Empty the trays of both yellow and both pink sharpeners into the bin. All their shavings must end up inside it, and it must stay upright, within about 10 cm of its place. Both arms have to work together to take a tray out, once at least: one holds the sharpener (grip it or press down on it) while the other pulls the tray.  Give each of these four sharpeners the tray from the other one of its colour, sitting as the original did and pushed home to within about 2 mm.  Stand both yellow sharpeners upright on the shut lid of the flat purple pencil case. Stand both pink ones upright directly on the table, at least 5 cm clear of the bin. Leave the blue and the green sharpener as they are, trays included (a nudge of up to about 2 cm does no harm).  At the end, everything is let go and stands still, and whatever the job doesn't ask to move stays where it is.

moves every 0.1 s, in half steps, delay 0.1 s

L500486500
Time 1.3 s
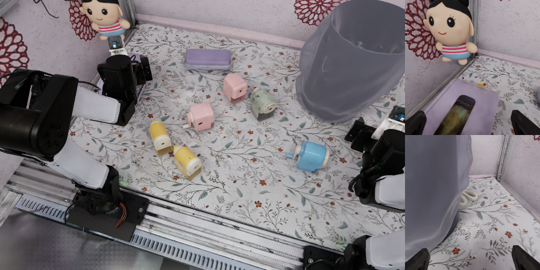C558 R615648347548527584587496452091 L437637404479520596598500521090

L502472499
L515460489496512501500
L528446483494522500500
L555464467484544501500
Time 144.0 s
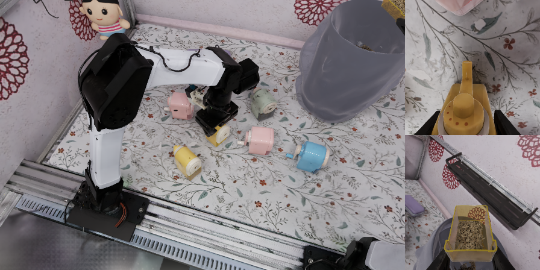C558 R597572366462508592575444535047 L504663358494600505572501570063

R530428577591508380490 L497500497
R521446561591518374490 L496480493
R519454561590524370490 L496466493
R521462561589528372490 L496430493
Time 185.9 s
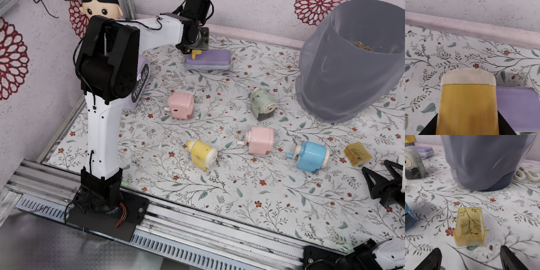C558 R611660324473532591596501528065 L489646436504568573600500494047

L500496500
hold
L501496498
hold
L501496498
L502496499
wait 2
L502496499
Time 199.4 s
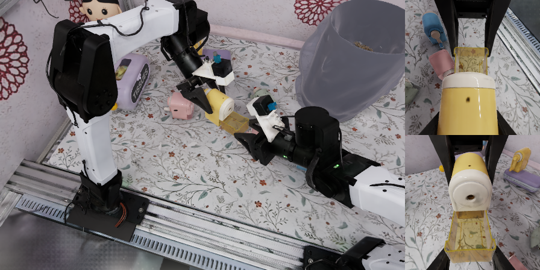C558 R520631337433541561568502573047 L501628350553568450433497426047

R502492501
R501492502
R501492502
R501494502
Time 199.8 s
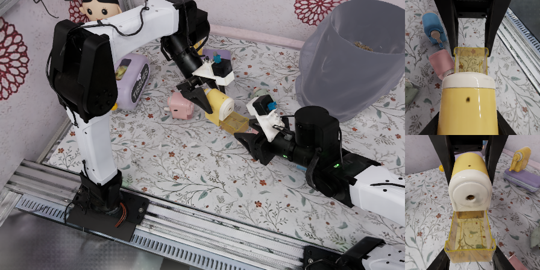C558 R520631337433542561568502573047 L501628350553568450433497426047

R501494502
R501494502
R501494502
R501494502
R500494500
R497492505503500503490
R494492508
R491492511506500505490
R488494514508500506490
R488498516512500511490
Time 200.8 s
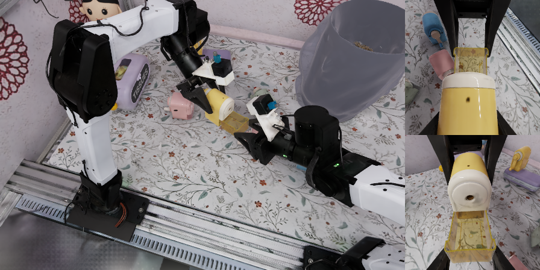C558 R520631337433542561568503573047 L501628350553568450433497426047

R488500516515500514490
R491504511518500518490
R494508506521500521490
R495504504515500516490
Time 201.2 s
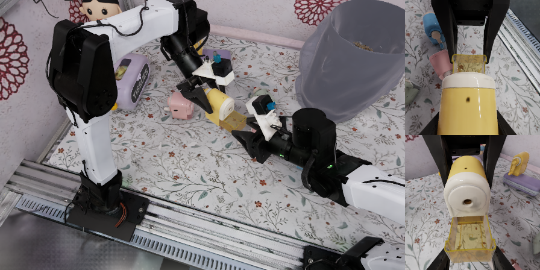C558 R518632339431536563568503573047 L501628351554568450433498426047

R497500503512500511490
R498500501506500506490
R500500500506500505490
R497504503506500505490
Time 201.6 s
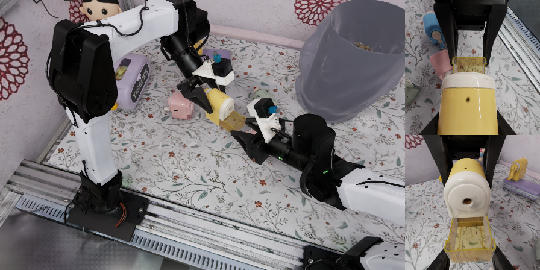C558 R518633340430531565569503573047 L501628351554568450433498426047

R494508506506498506490
R486508510506498505490
R483510514506500505490
R481510514
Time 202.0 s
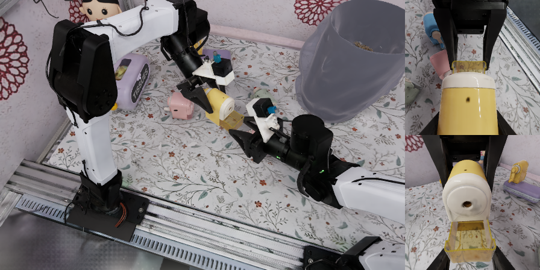C558 R517633341429528565568503573047 L501628351554568450433498426047

R478510517
R479506519499500498490
R479506519
R480504517
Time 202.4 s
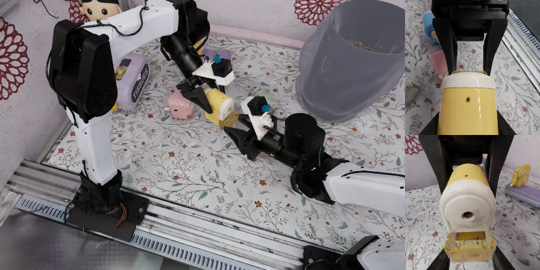C558 R514633344428526565567503574047 L501628351553568450433498426047

R480504517496500495490
R482506516
R484506515
R492506507
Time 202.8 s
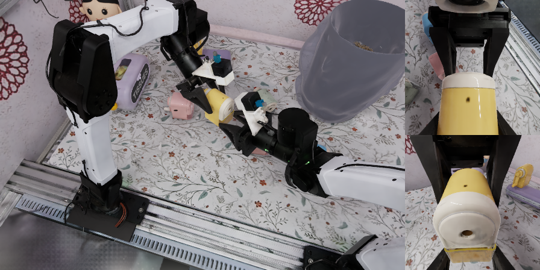C558 R511633346428527564567503574047 L500628350553568450433497426047

R498506501
R500506500
R498506501
R498506501
R498506501
R498506501
R500506500
R498506501
R498506501
R500506500
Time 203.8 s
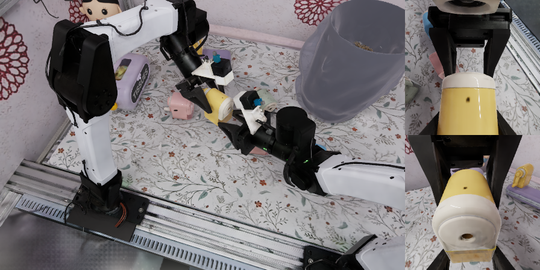C558 R510633346429527564568503574047 L500628351553568450433497425047

R500506500
R500506500
R499506498
R500506500
R500504500500500500519
R500504500500500500519
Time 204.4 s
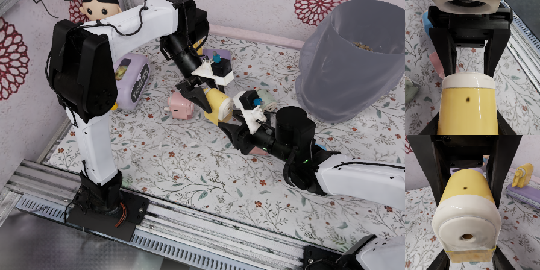C558 R510633346429528565568503574048 L500628351553568450433497425047

R499504498500500500515
R501502498
L497502503
L497502503
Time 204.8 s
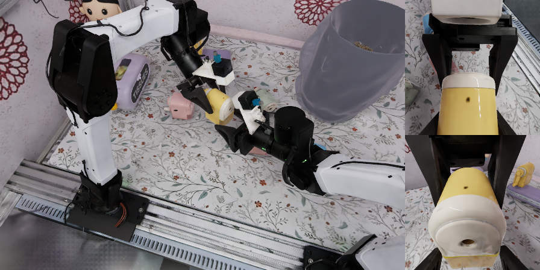C558 R510634347429528564568503574065 L501627350554568449433498426047

R510502493 L496502501
R517502486 L496502501
R533502471
R546498459
R545490461
R536492468
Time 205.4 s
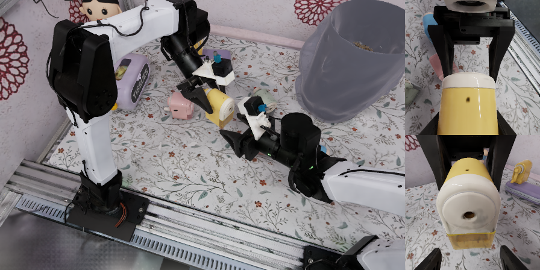C558 R514634343429527565568502573065 L501627350554568449433498426047

R520504477
R512516484494496495500
R509516487494498495500
R507516489495498497500
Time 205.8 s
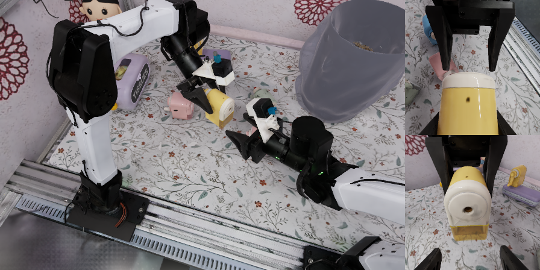C558 R516632341429525566568502573065 L501628350554568449433497426047

R507512489
R507512489
R508508491
R505504494
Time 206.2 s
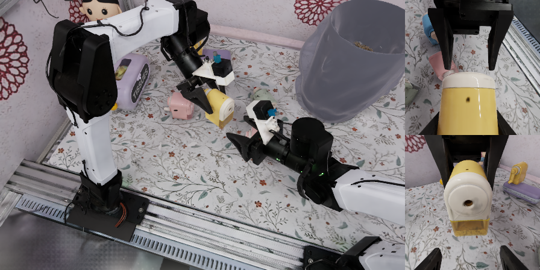C558 R517633340429527565568502573065 L501628350554568449433497426047

hold
hold
hold
hold
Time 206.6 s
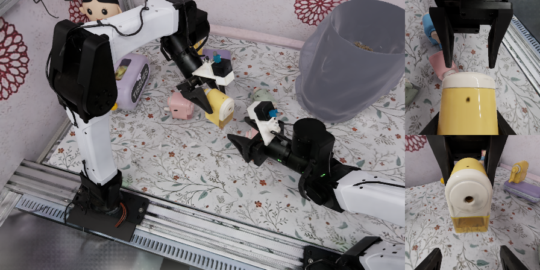C558 R517634339429527565568502573065 L501628350554568449433497426047

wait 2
R508496493 L501502510500494500490
R517492486 L501502518500486500490
R539482465 L506504548501464498490
R557476447 L512504574501446498490
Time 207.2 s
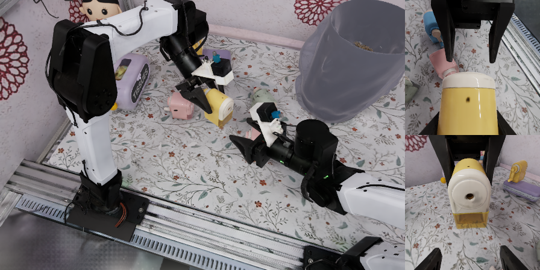C558 R519633338429527565568502573065 L500629351554568450436496424047

R567474433496498495500 L519498611505420494490
R567478431491496492500 L528492640506402494490
R548496444486494488500 L533492661508386491490
R533518457480494483500 L538490679510378491490
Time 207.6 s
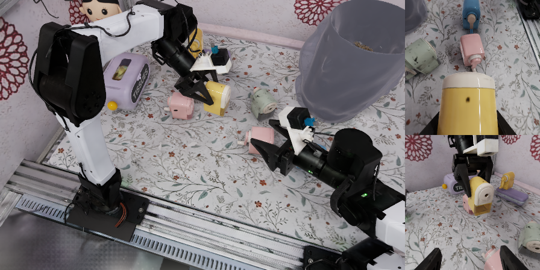C558 R531623329430522568569499572065 L500632363567569472468493405047

R511532474479494486500 L538486691512372490490
R502522487484496490500 L537478702515368489490
R497506497492496494500 L534470707519366488490
R496494501 L532472708519364488490
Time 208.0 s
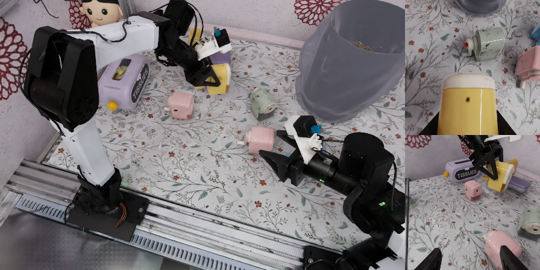C558 R534627325430532564568501573065 L503636385567573513526493404047

R495486504 L530480706519362488490
R495482506 L525476712521360487490
R495484506 L516462702528366487490
R497490503 L510452689529372487490
